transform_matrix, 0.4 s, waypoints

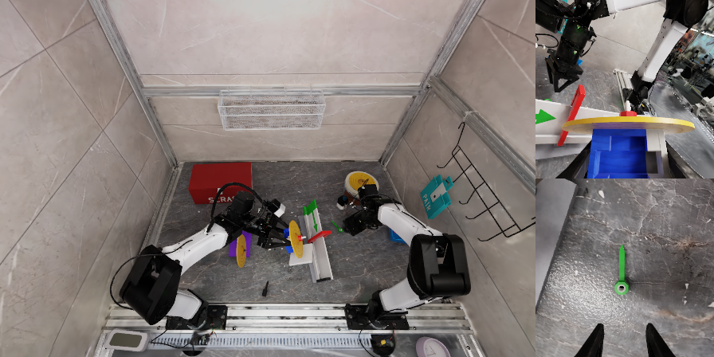R 311 -275 70, 21 14 -97, 51 -86 -2, 40. L 197 -2 229, -27 -95 -15, -90 20 39, 56. Camera -116 60 901, 64 0 -77, 0 -100 0
right matrix: 0.833 0.513 0.208 0.311 0.493 -0.858 0.145 -0.275 0.253 -0.018 -0.967 0.070; gripper: 0.040
left matrix: 0.340 -0.900 -0.275 0.197 -0.244 0.198 -0.949 -0.002 0.908 0.389 -0.153 0.229; gripper: 0.056

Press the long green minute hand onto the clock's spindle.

right matrix: 0.849 0.504 0.159 0.322 0.497 -0.864 0.084 -0.262 0.180 0.008 -0.984 0.052
left matrix: 0.340 -0.899 -0.275 0.197 -0.245 0.197 -0.949 -0.002 0.908 0.390 -0.153 0.229; gripper: 0.016
